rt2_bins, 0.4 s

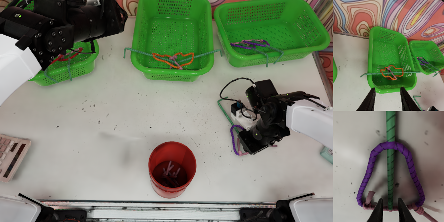R 208 -259 16, -2 -1 -100, 44 -90 0, 22. L 428 114 298, 76 -35 -55, -12 -90 42, 34. Camera -16 15 690, 45 -3 -89, -1 -100 3

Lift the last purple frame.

0 128 129 128 128 128 128 192 128 128 128 128 128 128 159
